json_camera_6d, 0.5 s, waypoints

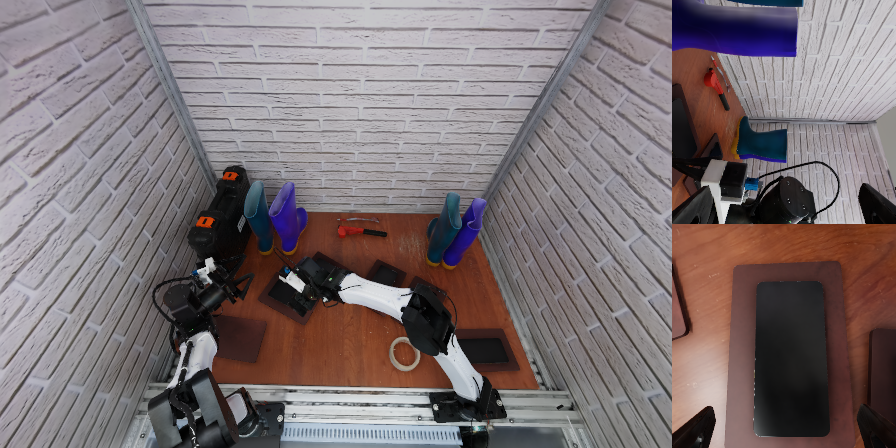R -122 238 915, -50 33 80, 46 -68 57, 93. L -259 126 777, 60 -60 52, -1 -66 -75, 93. Camera 936, 1 -64 -77
{"right": {"position": [-0.122, 0.238, 0.915], "rotation": [-0.730, -0.657, -0.188, 0.461, -0.676, 0.575], "gripper": 0.093}, "left": {"position": [-0.259, 0.126, 0.777], "rotation": [-0.797, -0.444, 0.410, -0.014, -0.665, -0.747], "gripper": 0.093}}

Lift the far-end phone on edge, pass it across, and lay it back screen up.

{"right": {"position": [-0.120, 0.231, 0.905], "rotation": [-0.725, -0.660, -0.197, 0.460, -0.678, 0.573], "gripper": 0.094}, "left": {"position": [-0.259, 0.126, 0.777], "rotation": [-0.797, -0.444, 0.410, -0.014, -0.665, -0.747], "gripper": 0.094}}
